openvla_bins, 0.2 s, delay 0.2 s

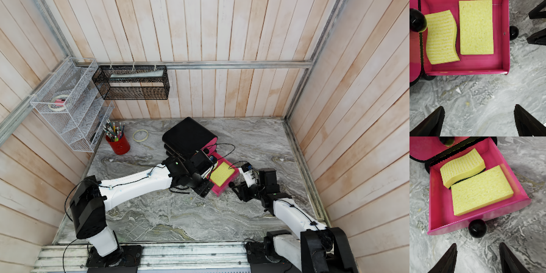R 153 228 867, -54 3 84, 82 -20 53, 54. L -11 195 803, 30 35 89, 72 53 -45, 81. Camera 880, -1 -64 -77

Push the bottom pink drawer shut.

128 128 128 128 128 128 146 121 128 117 127 128 130 243
